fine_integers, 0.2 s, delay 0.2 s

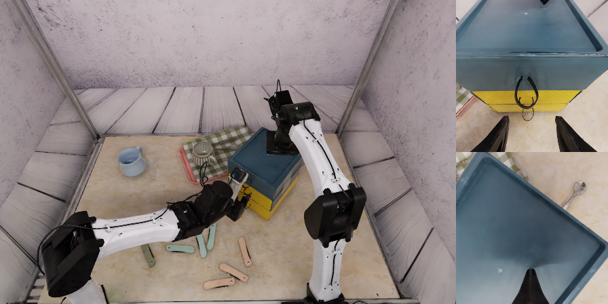R 431 -227 246, 35 -4 -93, -8 -100 1, 0. L 309 -97 183, 67 -57 -48, -65 -76 0, 48. Camera -133 -57 890, 66 0 -75, -1 -100 -1
43082,-22747,24564,30631,-1191,5606,0,30855,-9665,18278,22903,-8434,13522,4846

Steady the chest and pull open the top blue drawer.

43020,-22745,23741,30631,-1183,5571,7,32397,-10903,18291,22936,-8366,13558,4836
